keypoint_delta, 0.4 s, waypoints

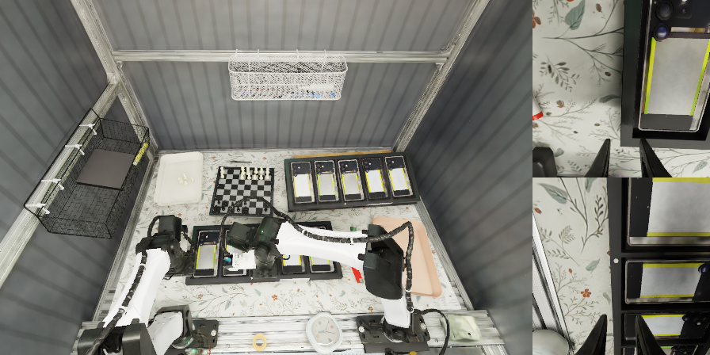R -10 787 276, -6 100 4, -4 -4 100, 29. L -258 816 286, -2 99 15, 100 1 6, 30. Camera 883, 0 78 63, 100 0 0

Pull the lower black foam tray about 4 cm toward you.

R498537495517500491516502500 L498507497507500501498501502
